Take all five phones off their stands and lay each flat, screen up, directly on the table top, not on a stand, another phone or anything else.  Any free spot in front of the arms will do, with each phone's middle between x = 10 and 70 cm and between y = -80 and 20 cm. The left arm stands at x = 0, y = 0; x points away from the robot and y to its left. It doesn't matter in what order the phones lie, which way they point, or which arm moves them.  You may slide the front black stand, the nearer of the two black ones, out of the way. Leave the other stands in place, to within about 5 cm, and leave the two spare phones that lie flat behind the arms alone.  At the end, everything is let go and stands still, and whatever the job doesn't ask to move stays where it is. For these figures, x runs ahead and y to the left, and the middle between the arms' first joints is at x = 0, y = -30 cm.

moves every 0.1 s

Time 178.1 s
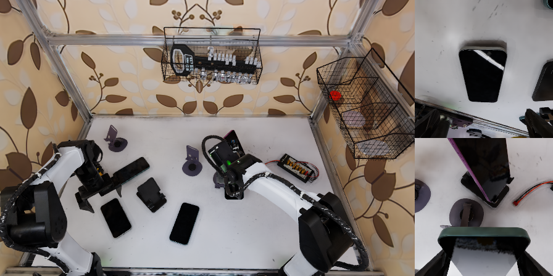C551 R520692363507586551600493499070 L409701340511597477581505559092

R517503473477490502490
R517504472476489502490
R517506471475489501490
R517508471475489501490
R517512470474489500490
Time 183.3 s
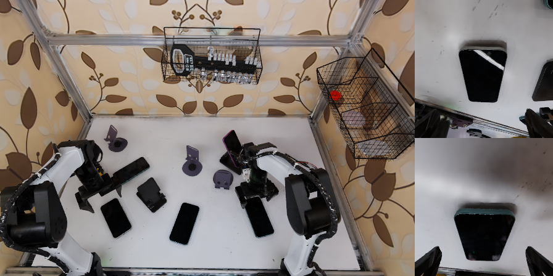C551 R540710344502598481596504529092 L409701340511597477581505559092

R491466532520489513500
R490472536520487513500
R488474541522487514500
R486472545524486515500
R485470547526486516500
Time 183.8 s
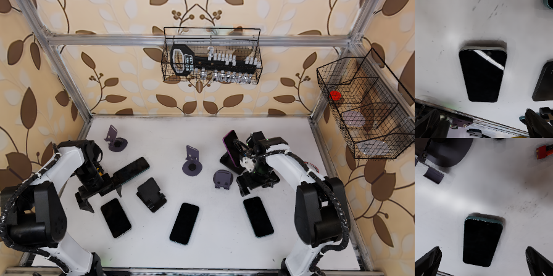C551 R538702353489599498590511542092 L409701340511597477581505559092

R484468548528486516500
R483466549529486516500
R482464550529486517500
R482462551530485517500
R482460552530486517500
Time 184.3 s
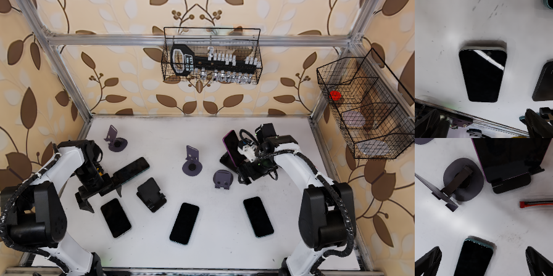C551 R535696365472594517582514556092 L409701340511597477581505559092

R482458552531486517500
R481455553532485517500
R481455553532485517500
R482456551531486516500
R482459548530486515500
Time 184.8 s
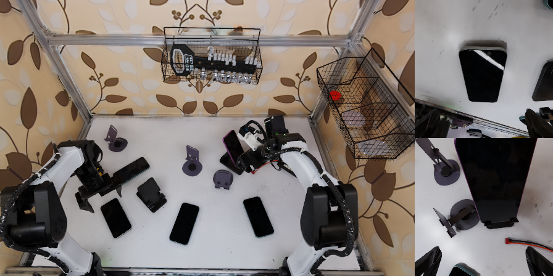C551 R532688378453581534571512570092 L409701340511597477581505559092

R484464543525488513500
R485467540522490511500
R488471532518493508500
R491475524515495506500
R493479518512497504500
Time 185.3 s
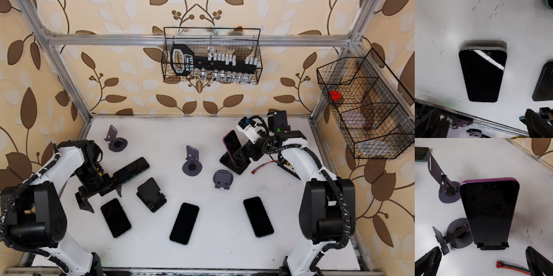C551 R529684386444572540565509576092 L409701340511597477581505559092

R495481516511497503500
R496481516510498503500
R496482516510498503500
R496484514509498503500
R498490510507499502500
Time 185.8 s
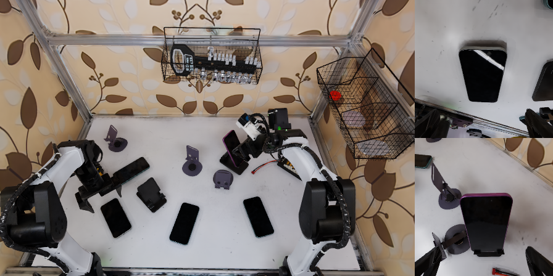C551 R528680388441568543563505577092 L409701340511597477581505559092

R499495506504500501500
R500498503
hold
hold
hold
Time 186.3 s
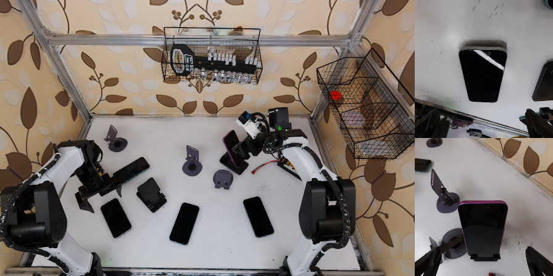C551 R528679390441566546563503578092 L409701340511597477581505559092

R500502499
R500502499
R500502499
R500502499
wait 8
R494509504500499500500
R488515508
R486518511501498501500
R488513508
R489508508503499501500
R490504509504500500500
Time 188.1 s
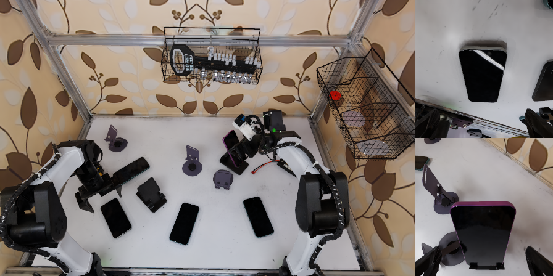C551 R525685392440567544562505578092 L409701340511597477581505559092

R489504510503500500500
R490507508
R492506508
R492503508
R492502509503500500500
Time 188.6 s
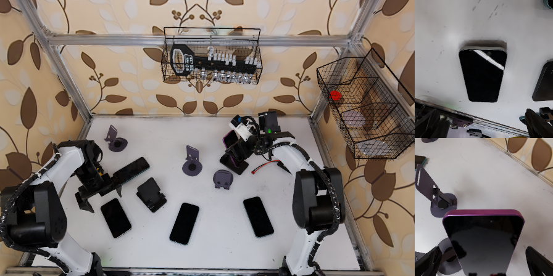C551 R522688394440567544562505578092 L409701340511597477581505559092

R491501509504500500500
R494499508503500500500
R495497506503500500500
R497496505503499500500
R497495505503499500500
R497495505503499500500
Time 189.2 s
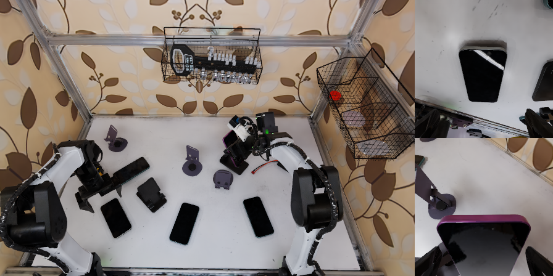C551 R521690395440567544563505578092 L409701340511597477581505559092

R497495505503499500500
R497494504504499501500
R497494504503499500500
R498495502
R499496501
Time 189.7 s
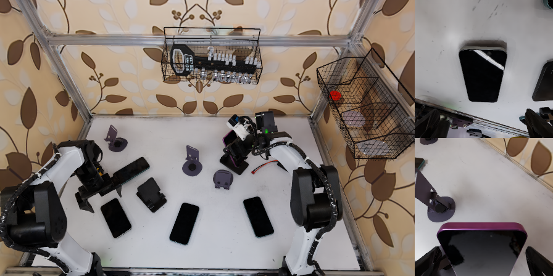C551 R520688396440566545562503578092 L409701340511597477581505559092

hold
hold
hold
hold
R500501499500500500465
R500501499500500500465
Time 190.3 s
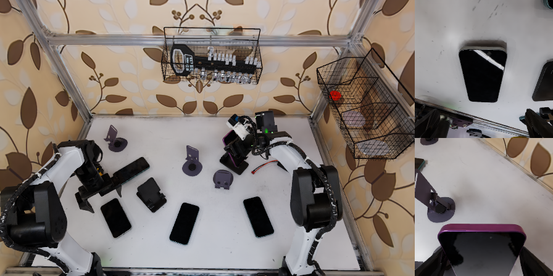C551 R520688396440566545562503578074 L409701340511597477581505559092

R500501499500500500480
R501501499500500500488
R500501499500500500488
R500501499500500500488
R496489503
R492477507
R492462507498501498490
R495450505497501497490
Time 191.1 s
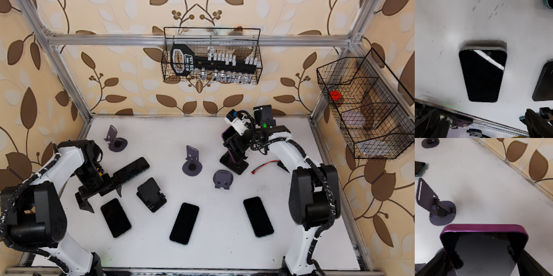C551 R518681399441566545561501579070 L409701340511597477581505559093

R512469491491503492490
R529497477485504487490
R542527464479505483490
R549537459477504480490
R552535461479504480490
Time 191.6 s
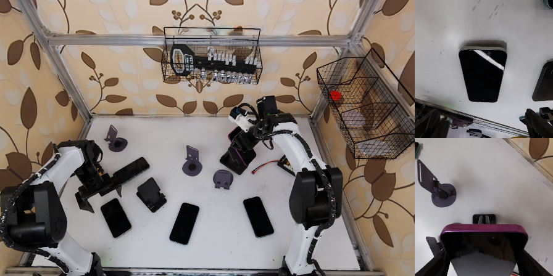C551 R527681392454581535565504576070 L409701340511597477581505559093

R552534460480504480490
R550534459480503480490
R550534458479503480490
R550533458479503479490
R551534458479503479490
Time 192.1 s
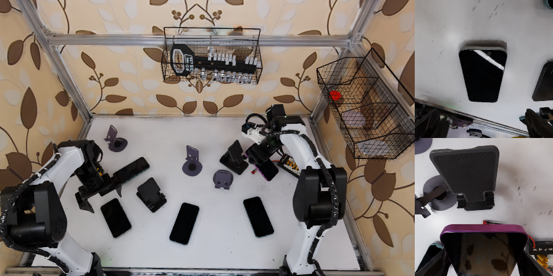C551 R545692381476595518569504572070 L409701340511597477581505559093

R551537456478503479490
R551538455477503479490
R550542456477503479490
R549545457477503480490
R537545465482502485490
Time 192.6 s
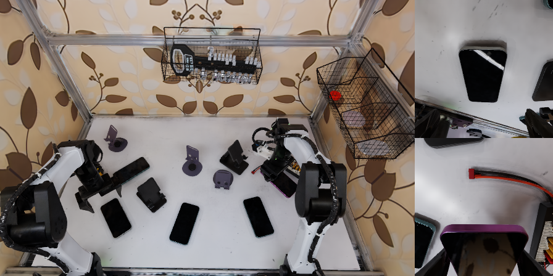C551 R561706369499600497573503568070 L409701340511597477581505559093

R526543474486501489490
R514533484492500493490
R509524490495500496490
R506518491496500497490
R505516490495500498490
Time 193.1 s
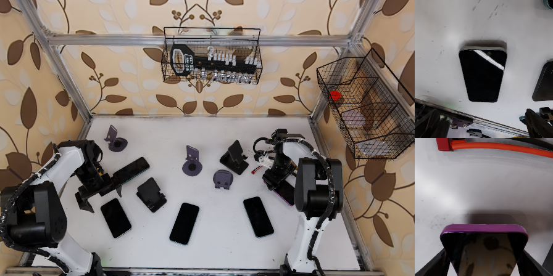C551 R565717367504600494574501567070 L409701340511597477581505559093

R505513488494500498490
R505510486494500498490
R505506485494500498490
R504504485494500498490
R504504485494500498490
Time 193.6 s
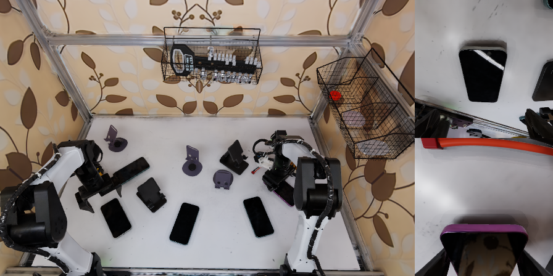C551 R566719367505600493574500567070 L409701340511597477581505559093

R504503485494500499490
R503503487494500499490
R501502490495500500490
R501500493497500500490
R501500495
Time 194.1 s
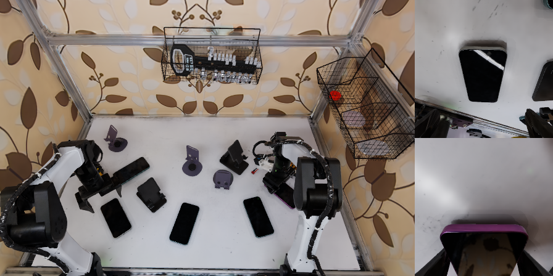C551 R566720365506599490574502568070 L409701340511597477581505559093

R501500496
R501500498
hold
hold
hold
hold
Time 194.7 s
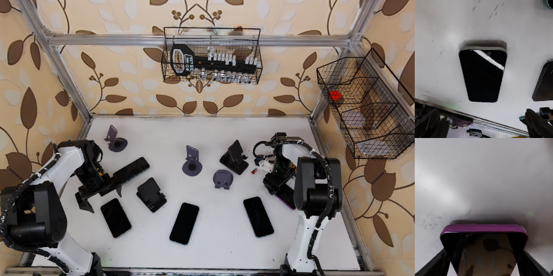C551 R566720364506599489574503568070 L409701340511597477581505559093

R500500500500500500524
R500500500500500500524
R500499501500500500518
R500498501
R500485501
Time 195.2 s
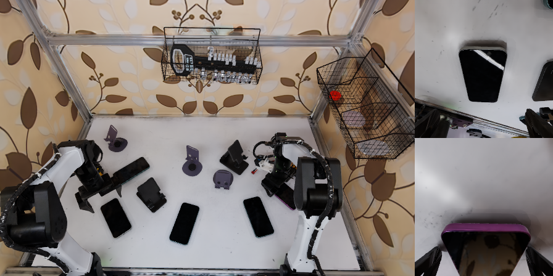C551 R566719363506599488574504568092 L409701340511597477581505559093

R500472502
R500453501
R500437499
R500447497
R499463495
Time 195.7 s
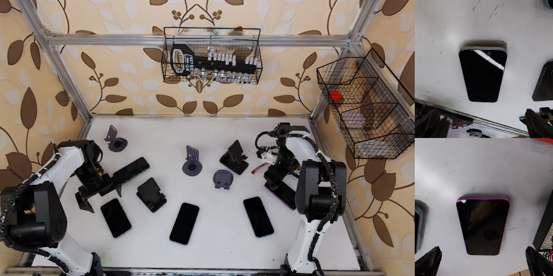C551 R567705364506599489574503568092 L409701340511597477581505559093

R499483494
R499492496
R499493500
R499493502
R499493503
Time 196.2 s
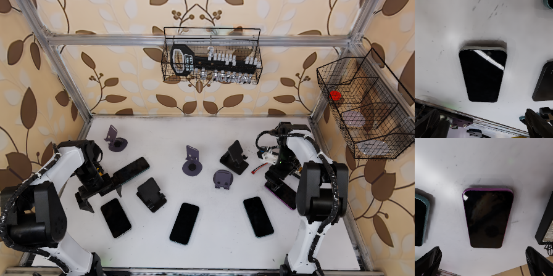C551 R567704362506599486574505568092 L409701340511597477581505559093

R499493503
R499494503
R499495503
R499497502
hold
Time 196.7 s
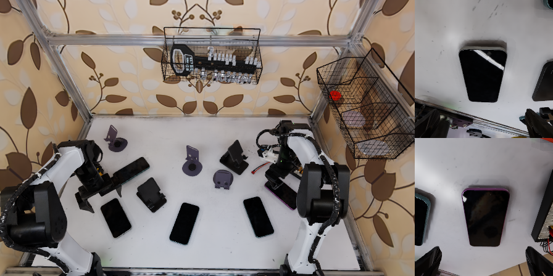C551 R567702363506599488574503568092 L409701340511597477581505559093

hold
hold
hold
hold
hold
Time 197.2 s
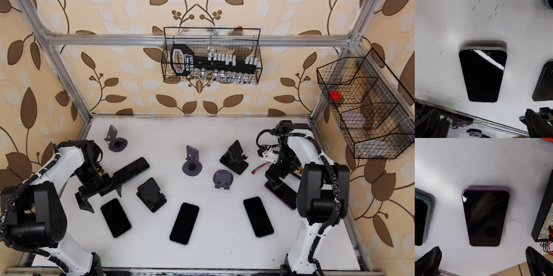C551 R567702363506599488574503568092 L409701340511597477581505559093

hold
hold
hold
hold
hold
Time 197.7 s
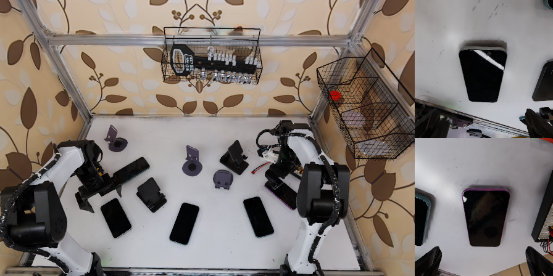C551 R567702363506599488574503568092 L409701340511597477581505559093

hold
hold
hold
hold
hold
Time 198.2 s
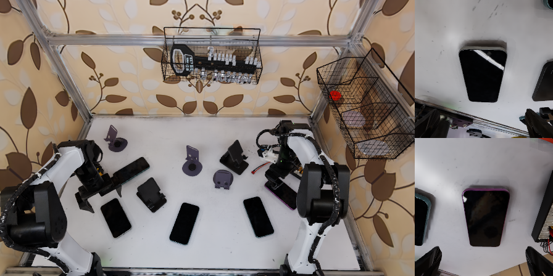C551 R567702363506599488574503568092 L409701340511597477581505559093

done
